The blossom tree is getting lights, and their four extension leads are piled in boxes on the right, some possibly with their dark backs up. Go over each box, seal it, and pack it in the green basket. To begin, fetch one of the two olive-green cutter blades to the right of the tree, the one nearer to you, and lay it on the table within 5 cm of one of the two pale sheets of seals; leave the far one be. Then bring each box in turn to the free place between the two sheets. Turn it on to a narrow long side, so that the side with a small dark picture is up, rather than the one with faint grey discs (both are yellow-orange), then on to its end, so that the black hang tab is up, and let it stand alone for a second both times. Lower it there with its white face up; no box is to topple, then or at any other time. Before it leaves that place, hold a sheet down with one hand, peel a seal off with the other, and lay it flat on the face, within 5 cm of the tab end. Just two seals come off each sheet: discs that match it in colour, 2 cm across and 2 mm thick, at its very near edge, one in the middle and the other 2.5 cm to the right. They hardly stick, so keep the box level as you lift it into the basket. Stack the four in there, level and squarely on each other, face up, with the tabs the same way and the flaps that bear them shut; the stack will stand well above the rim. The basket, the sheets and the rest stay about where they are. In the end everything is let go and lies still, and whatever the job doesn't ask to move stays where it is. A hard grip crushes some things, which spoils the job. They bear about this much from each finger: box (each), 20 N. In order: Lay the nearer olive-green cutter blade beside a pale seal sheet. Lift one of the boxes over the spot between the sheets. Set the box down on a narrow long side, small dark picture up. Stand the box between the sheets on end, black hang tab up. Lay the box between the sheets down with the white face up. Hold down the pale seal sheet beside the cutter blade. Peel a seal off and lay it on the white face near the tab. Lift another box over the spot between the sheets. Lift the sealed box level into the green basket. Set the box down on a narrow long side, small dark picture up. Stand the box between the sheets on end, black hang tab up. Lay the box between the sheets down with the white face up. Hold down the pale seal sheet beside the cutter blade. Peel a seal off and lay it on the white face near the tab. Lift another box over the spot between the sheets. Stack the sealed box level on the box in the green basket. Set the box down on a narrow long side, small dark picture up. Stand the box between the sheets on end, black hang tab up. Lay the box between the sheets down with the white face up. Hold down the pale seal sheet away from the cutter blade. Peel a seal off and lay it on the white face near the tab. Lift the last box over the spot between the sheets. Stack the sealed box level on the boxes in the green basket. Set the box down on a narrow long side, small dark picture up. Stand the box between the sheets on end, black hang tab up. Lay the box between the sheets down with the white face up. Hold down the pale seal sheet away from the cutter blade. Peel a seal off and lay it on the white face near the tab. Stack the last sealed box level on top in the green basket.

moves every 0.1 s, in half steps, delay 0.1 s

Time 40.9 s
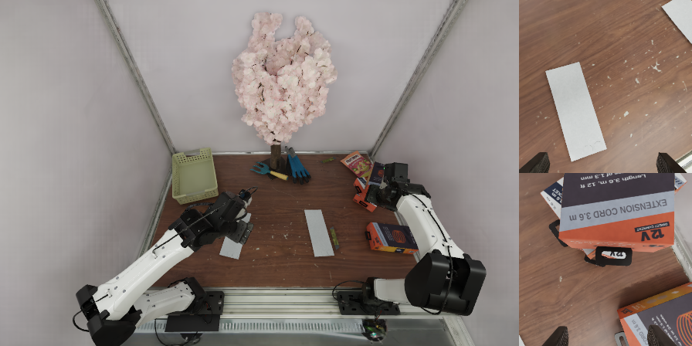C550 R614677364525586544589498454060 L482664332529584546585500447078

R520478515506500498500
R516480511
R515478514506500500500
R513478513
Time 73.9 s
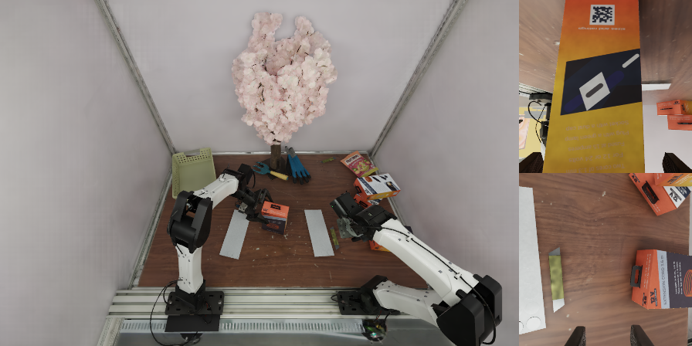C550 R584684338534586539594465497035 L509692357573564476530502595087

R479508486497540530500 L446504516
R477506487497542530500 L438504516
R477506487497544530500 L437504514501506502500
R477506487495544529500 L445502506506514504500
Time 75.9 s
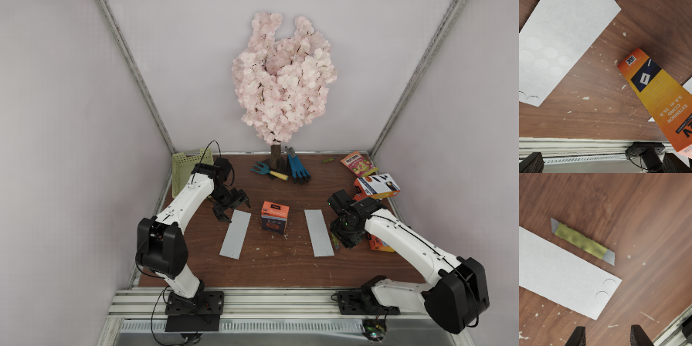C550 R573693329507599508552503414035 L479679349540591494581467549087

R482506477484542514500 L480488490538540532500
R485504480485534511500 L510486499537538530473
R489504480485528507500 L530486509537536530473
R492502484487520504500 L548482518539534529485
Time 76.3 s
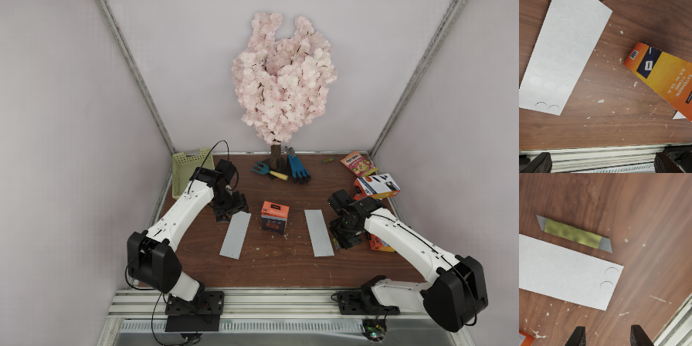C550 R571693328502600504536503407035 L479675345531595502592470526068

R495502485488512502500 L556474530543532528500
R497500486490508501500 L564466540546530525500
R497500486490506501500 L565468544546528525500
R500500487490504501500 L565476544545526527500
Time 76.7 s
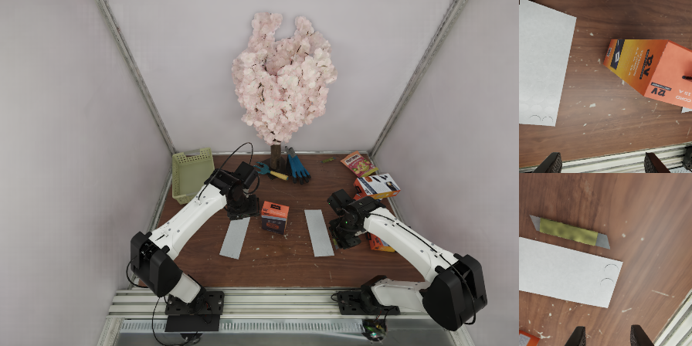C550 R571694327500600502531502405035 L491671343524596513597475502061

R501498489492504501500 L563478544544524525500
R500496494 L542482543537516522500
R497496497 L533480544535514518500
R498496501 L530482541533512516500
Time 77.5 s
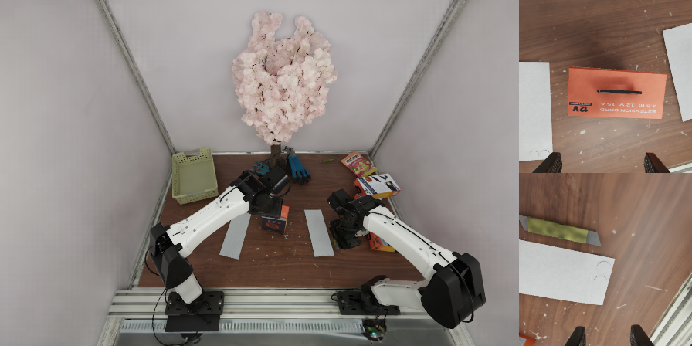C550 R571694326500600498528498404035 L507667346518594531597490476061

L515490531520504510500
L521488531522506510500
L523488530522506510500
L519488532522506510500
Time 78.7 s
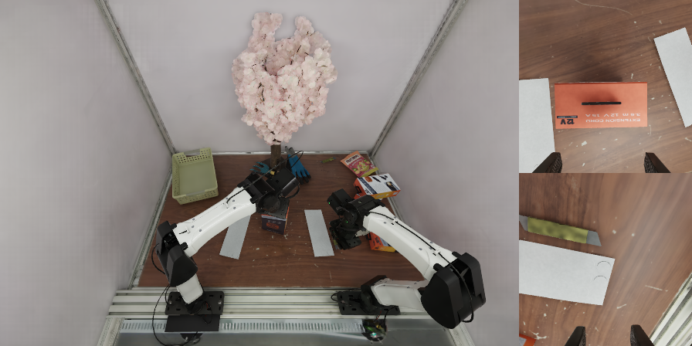C550 R571694326500600498528498404035 L511665347516591537595496469061

L503494522512498504500
L501498516509498503500
L501498508
hold
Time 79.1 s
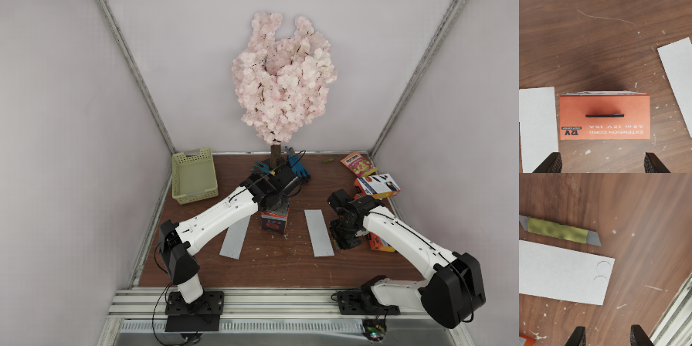C550 R571694326500600498528498404035 L512664350514590542595499469061

hold
hold
hold
L499504498
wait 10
L501516504
L506530511
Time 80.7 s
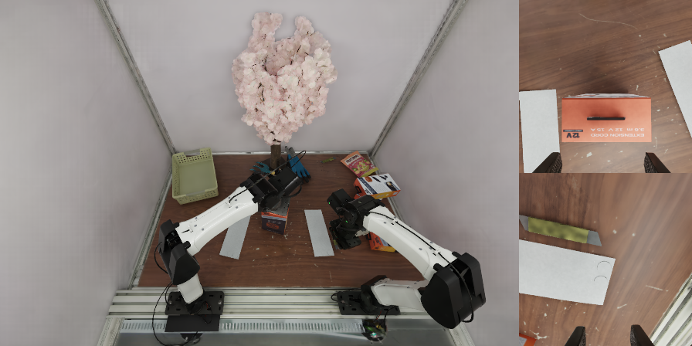C550 R571694326500600498528498404035 L512664350514589543595500470061

L507540515
L510538518
L511532520
L511522520
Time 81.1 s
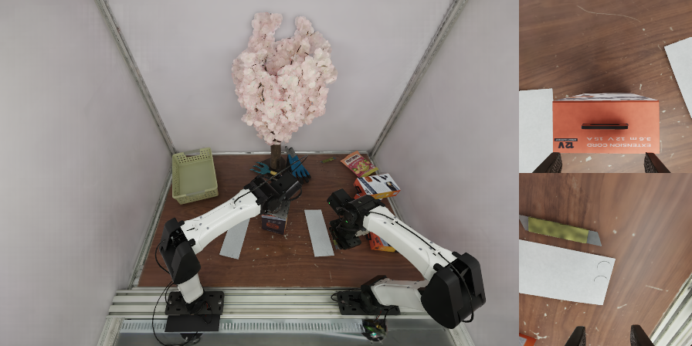C550 R571694326500600498528498404035 L512671351512590542595501470061

L510516518
L506508513
L506510511
L504512511
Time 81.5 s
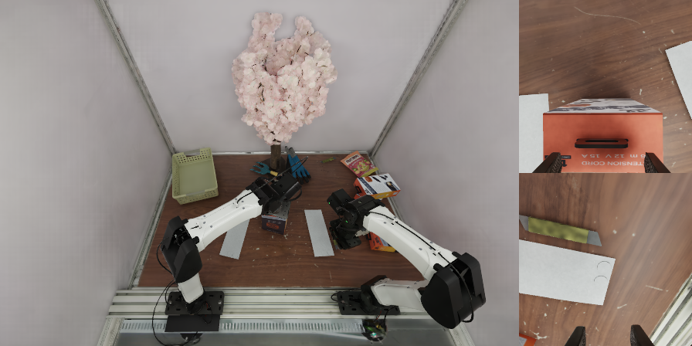C550 R571694326500600498528498404035 L513674353513590542595501470061

L504516511499498498500
L504516511
L503512509
L501506508
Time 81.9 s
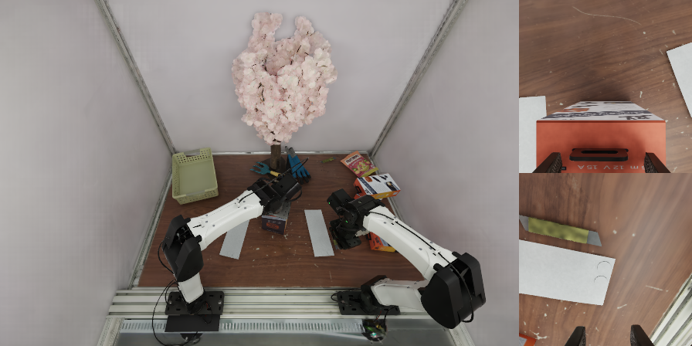C550 R571694326500600498528498404035 L514676354513590542595501470061

L500500506
L499500504
L499500504
L499500504
hold
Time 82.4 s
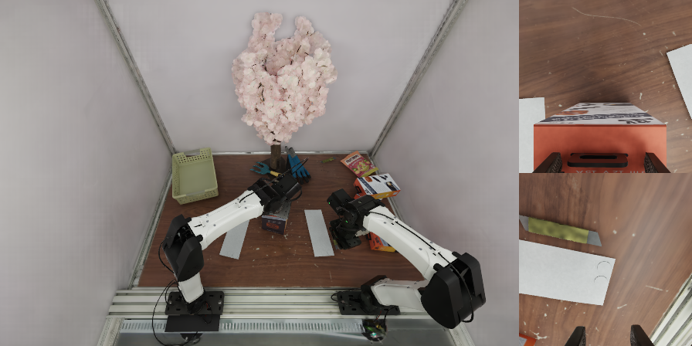C550 R571694326500600498528498404035 L514677354513590543595500470061

hold
L500500500500500500476
L500498500500500500476
L500498500500500500488
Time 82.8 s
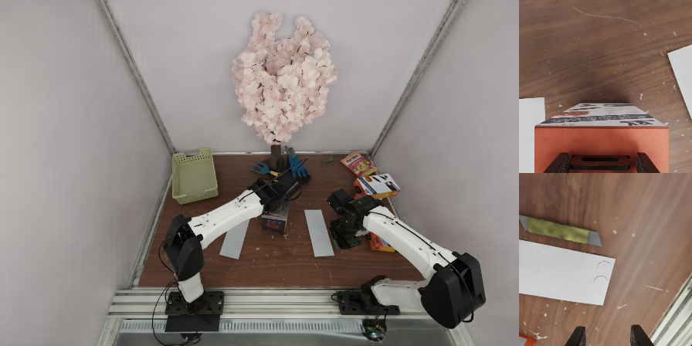C550 R571694326500600498528498404035 L514677355513590542596500470044

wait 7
L497500492502500499500
L495500485506498498500
L490502470509496497500
L484502459514494497500
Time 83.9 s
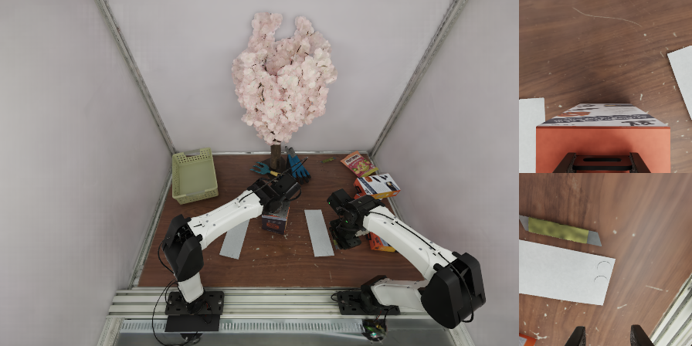C550 R571694326500600498528499404035 L514677354514589543596500471039

L482504445516494497500
L480506441516492497500
L480510439516492497500
L480512439514490497500
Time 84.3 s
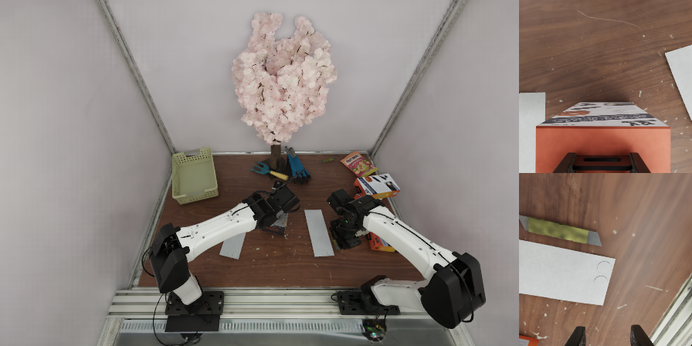C550 R571694326500600498528499404035 L512677348515584552596499473039

L479518437512490498500
L478522434513490500500
L478530427511490501500
L476536422507488502500
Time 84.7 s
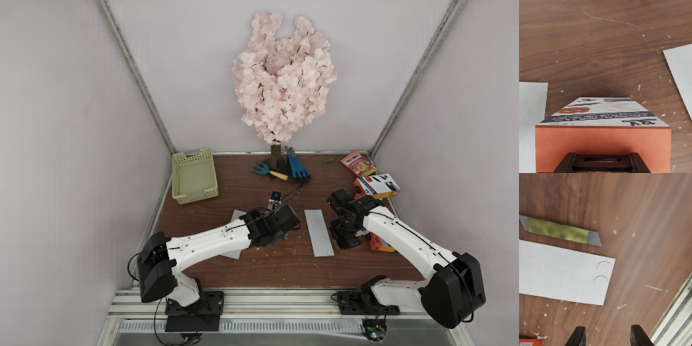C550 R571694326500600498528499404035 L511677339515578561597499477039

L476544422503488501500
L475552420501488502500
L476562422497488503500
L476570422493488504500
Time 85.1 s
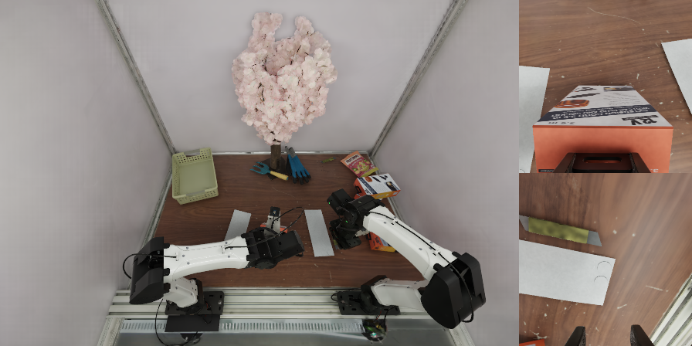C550 R571694326500600498528499404035 L510680328514573567598499481039

L474578429492490507500
L474584435492490507500
L471584444494490506500
L473576452497492503500
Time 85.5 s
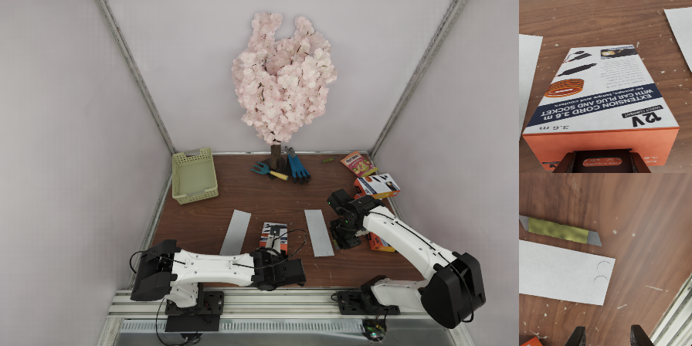C550 R571694326500600498528499404035 L509690316512575565598500482039

L478570459498492501500
L484566463499494498500
L488548477501494497500
L488540483501494497500
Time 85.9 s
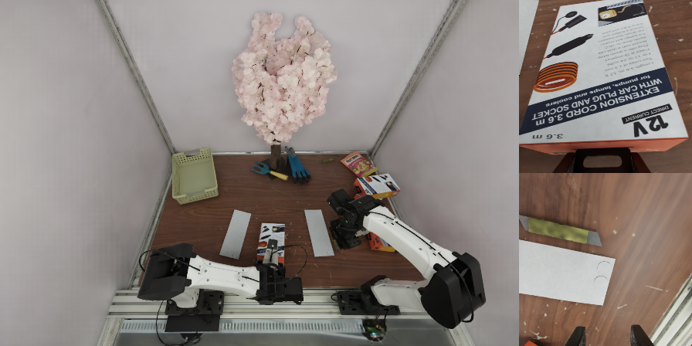C550 R571694326500600498528499404035 L507701310509576564599502484039

L489534487503496497500
L487534487
L488528489
L489522493
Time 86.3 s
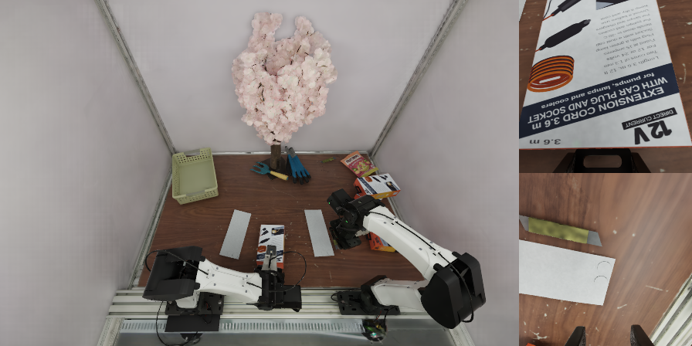C550 R571694326500600498528499404035 L507707307510576564599500485039

L490518495
L488518496
L489516497
L489514497
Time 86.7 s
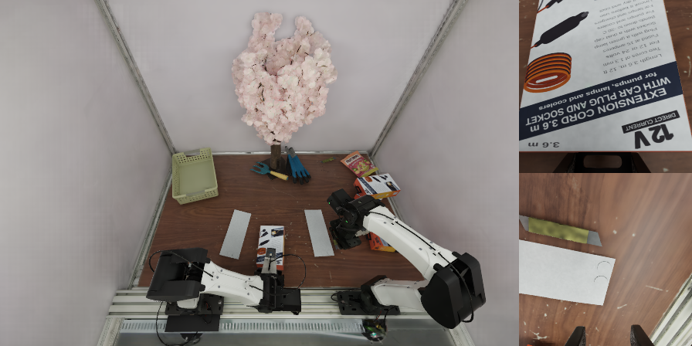C550 R571694326500600498528499404035 L507710306510576564599499486039

L489514497
L487512498
L487510498
L487506500
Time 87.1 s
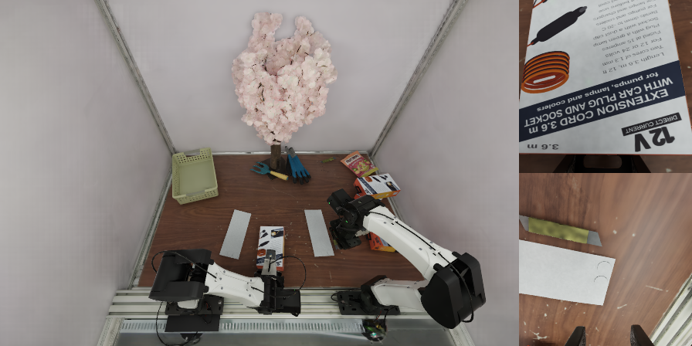C550 R571694326500600498528499404035 L507711306510576564599499486039

L487504500
L487504500
L487504500
L487504500503500503521
L488504502503500503521
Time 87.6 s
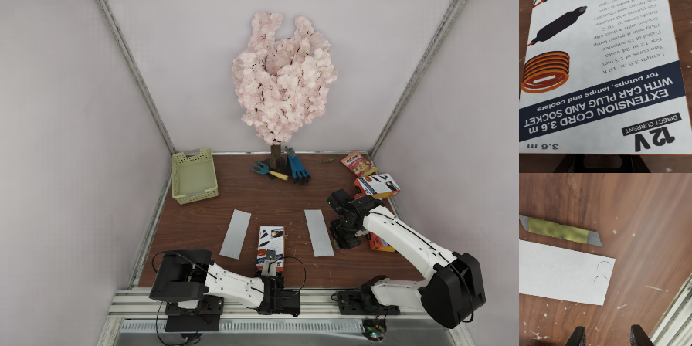C550 R571694326500600498528499404035 L507712306510576564599499486043

L491502503503500503512
L495498504
L499496503
L499496503
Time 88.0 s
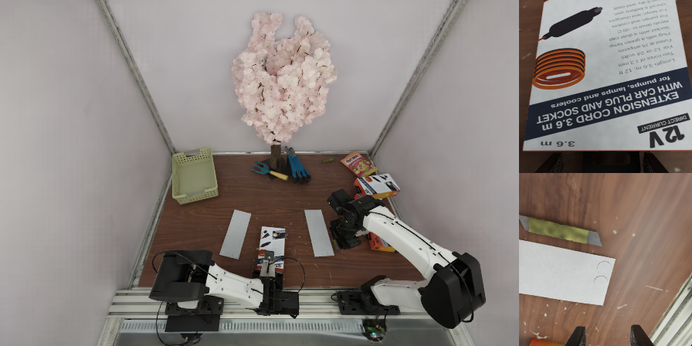C550 R571694326500600498528499404035 L505713306509576564599500486059

L499496503
L499496503
L499498503
hold
hold
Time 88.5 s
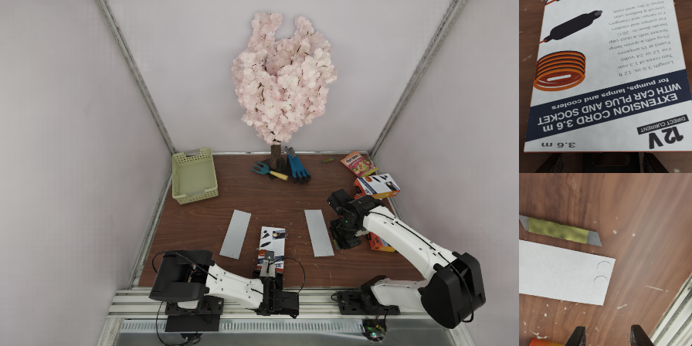C550 R571694326500600498528499404035 L505712306510575565599500486059

hold
L498486494
L501474489
L504450482
L513426477
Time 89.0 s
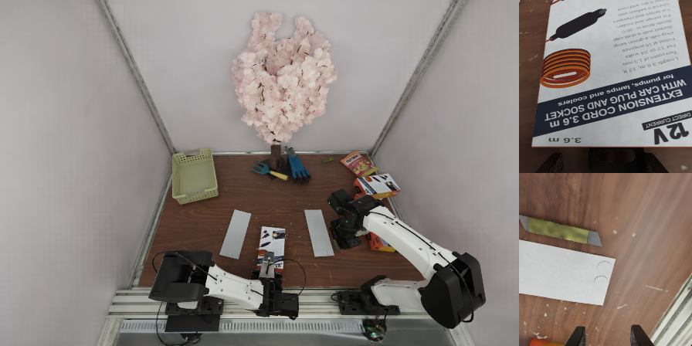C550 R571694326500600498528499404035 L504712305508575565599503485059

L520414479491498492500
L522412484485496492500
L529424499472496492460
L535438505460498492460
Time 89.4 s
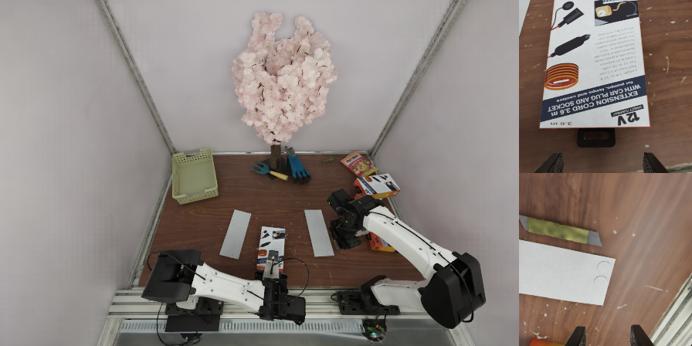C550 R571694326500600498528499404035 L509700302511576564599499485050

L545448515448500490465
L554454511441506488486
R500512500 L564460510439512482495
R500524500 L571468510441518480500
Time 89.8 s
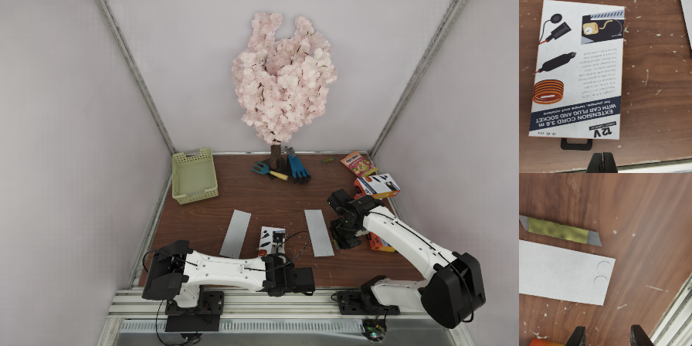C550 R571694326500600499528499404035 L515691308512587548599491491003

R497546499499498498500 L577482517445524474500
R499566496 L583492521449528468500
R497578499 L586494530458530461500
R494580502502496499500 L595486538465532453500
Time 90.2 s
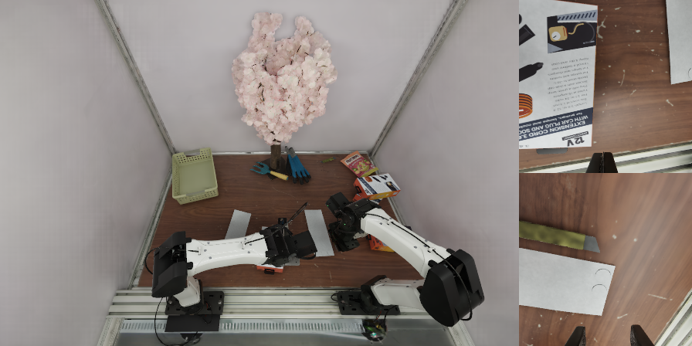C550 R571700325501600497528497404035 L522690315520594526598481491002

R492568507 L598478548473534444500
R492556509505496503500 L599472556480534439500
R492536509505498503500 L593466564489534436500
R496524506 L586466568496536436500
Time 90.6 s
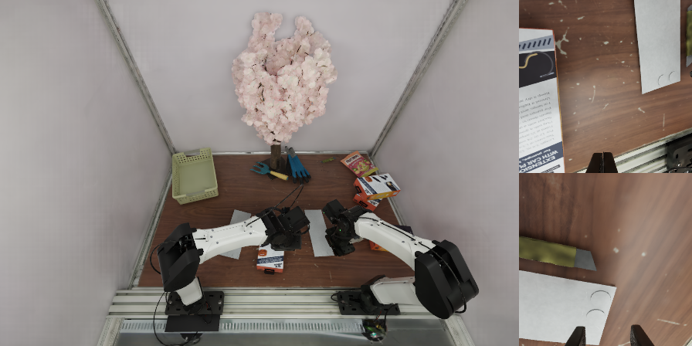C550 R571710325501600497529497404035 L529691324538592511592463488002

R496514501 L576468570500536437500
R499512496 L565474569505538437500
R502512493 L566488552505540446500
R503512491 L570494538507542451500
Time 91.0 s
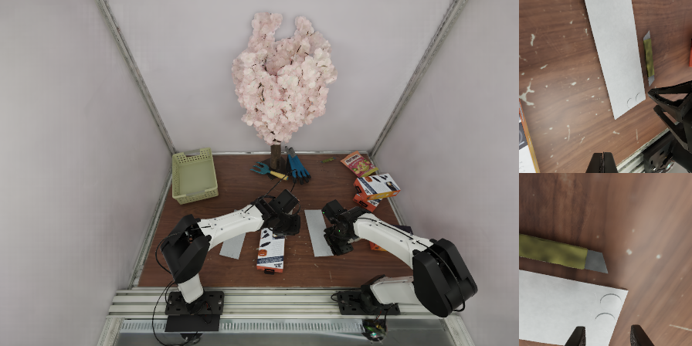C550 R570711327500600500529500404035 L535692337558581505580444480002

R503510489 L580508513508544460500
R501508491 L585516497508544466500
R501504496 L591518489506542468500
L592512491507540470500
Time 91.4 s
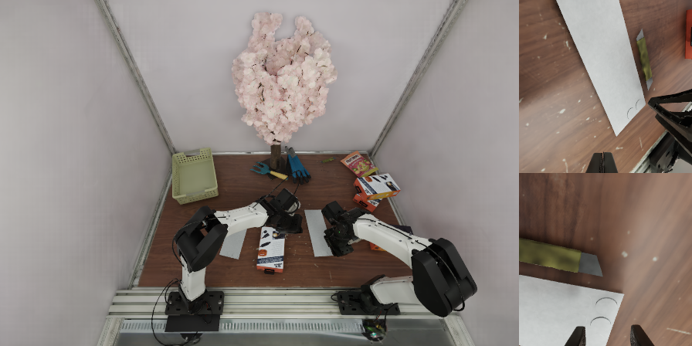C550 R570712326500600498529498404035 L541701340564576495572437470002

L580490493507532470500
L570486494508528472500
L560484497506524473500
L561490499504524475500
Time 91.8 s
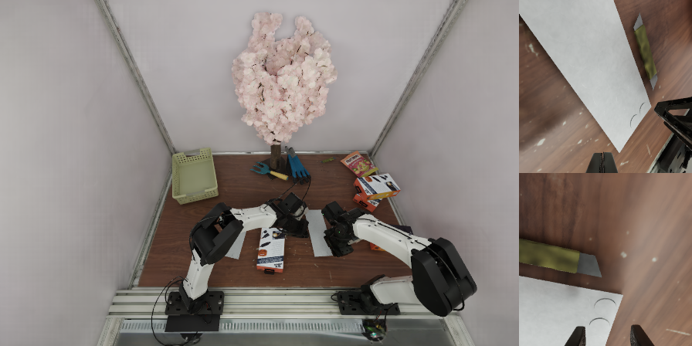C550 R570712326500600498530498404035 L547708338565575488567436462002

L556492496503522478500
L547482497503518478500
L543478496503516478500
L542474499503516476500
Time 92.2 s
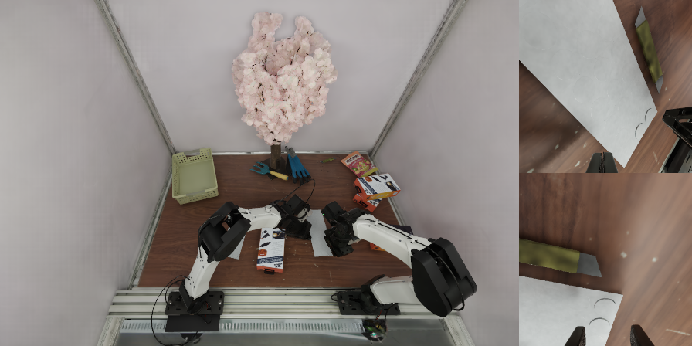C550 R570712326500600498530498405035 L550712338565574484564435459002

L542480499503514478500
L542484499503514478500
L541484497503514478500
L540478499503514478500
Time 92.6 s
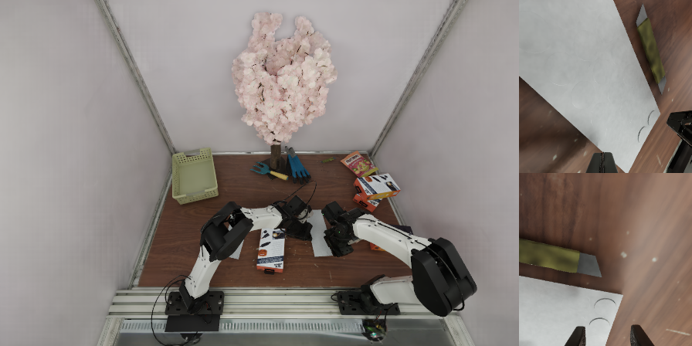C550 R570712326500600498530498405035 L551715337565574483563435458002

L538474500501512478500
L538472500501512478500
L538470500501512478500
L536470501501512478500
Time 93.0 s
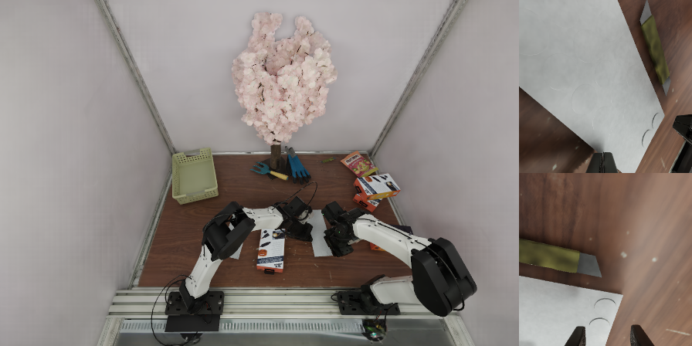C550 R570712326500600498530498405035 L552716337565574483563435457002

L534468499501512478500
L534468499501512478500
L534468499501510478500
L534468499501510478500
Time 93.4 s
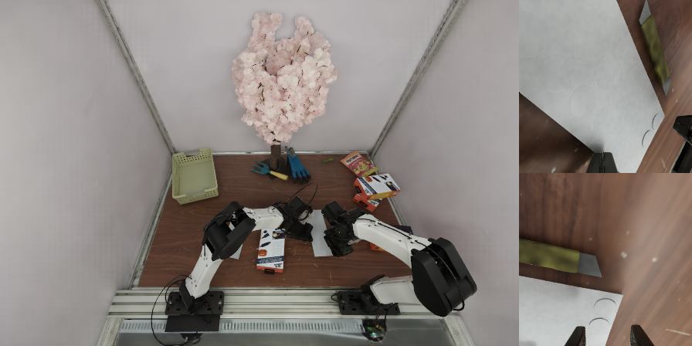C550 R570712326500600498530498405035 L553716337565574482562435456002

L529470499502508480500
L520478497502508487500
L512488498499504492500
L506494498
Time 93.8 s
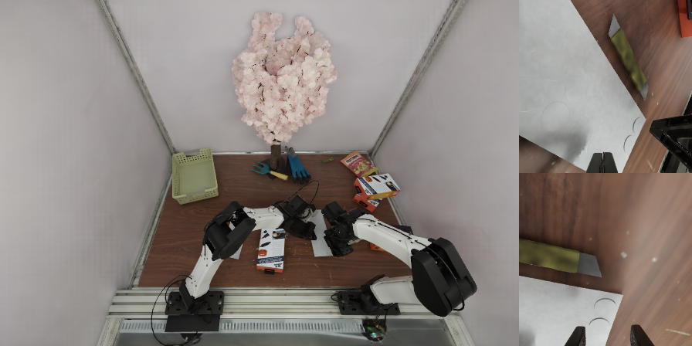C550 R570712326500600498530498405035 L556712338570568481555430454002

hold
L497504499
L496504499
L496504499
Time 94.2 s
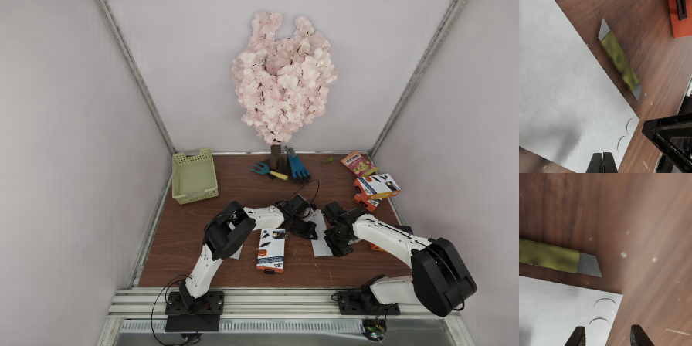C550 R570712326500600498530498405035 L557712337572567480553429453002

L496504499
L496504499
L496504499
L497504499
L497504499
L496504499
L496504499
L497504499
L497504499
L497504499
L497504499
R498504501 L497506499
R499508503 L498504501
R497514505 L498506501
R498520507 L499506503
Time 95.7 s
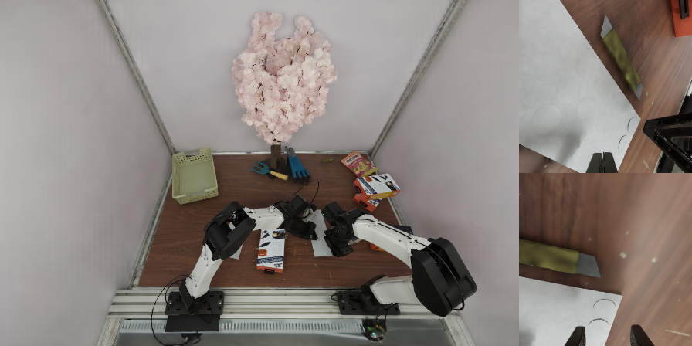C550 R570713326501600498530498405035 L557712337571567480554429454002

R496520508 L498510501
R496516508 L501512502501500502500
R497510509 L498516501
R498506507 L499520503501500504500
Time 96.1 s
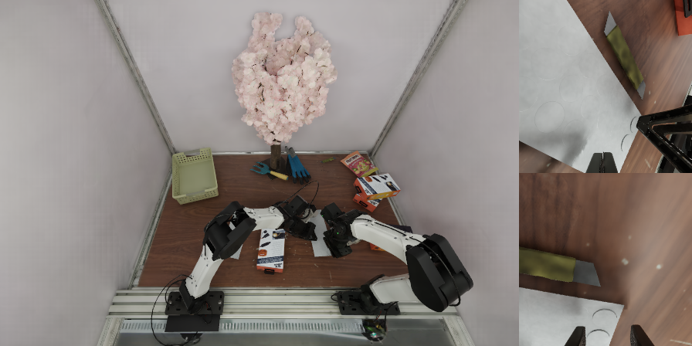C550 R570715326501600497530497405035 L556713337571568480554430454002

R497506505 L498520501499500504500
R499506503 L498522501
R499506503 L501516502
R499506503 L501512502
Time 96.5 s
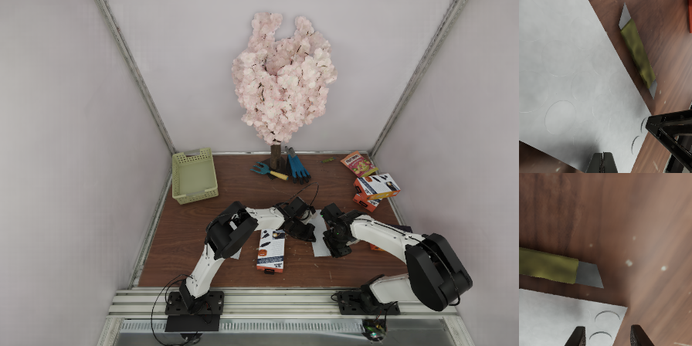C550 R570716326501600498530498405035 L556716337569569479556430455002

R499508503 L499512503501502502500
R499510503 L499514503
R499512503 L499514503
R499512503 L498512501
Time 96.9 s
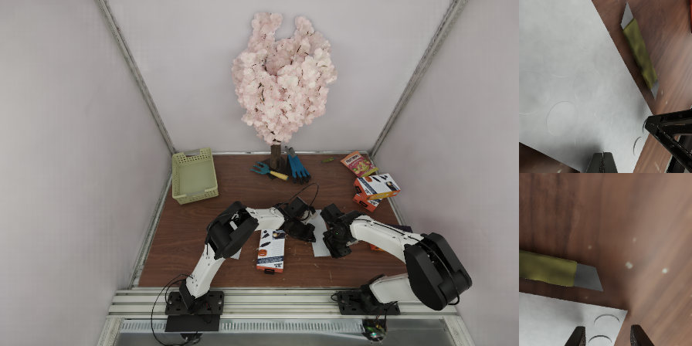C550 R570717326501600498530498405035 L556716337569569479556430455002

R499510504 L498512501
R499508504 L498512501
R497504505 L498512501
R499504504 L498512501
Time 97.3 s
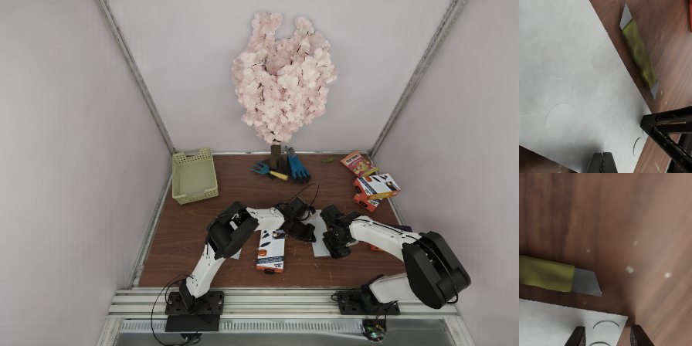C550 R570718326501600498530498405035 L556717337570569479555430454002

R499502503 L496512501
R499502503 L494510500
L494510500
L494510500
